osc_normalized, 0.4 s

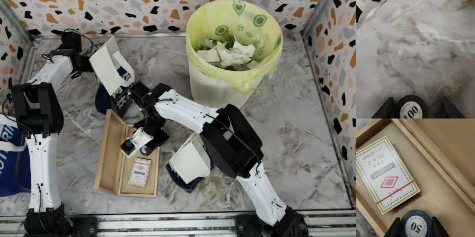R 244 72 36, -37 35 -86, 69 72 0, 38. L 588 192 13, 30 -76 -57, -93 -37 1, 56. Camera -21 -40 843, 42 0 -91, -2 -100 -1

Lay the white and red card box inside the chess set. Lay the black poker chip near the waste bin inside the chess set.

[0.003, -0.003, -0.005, 0.000, 0.000, 0.000, 0.26, -0.016, 0.010, -0.052, 0.015, 0.031, 0.016, -0.22]
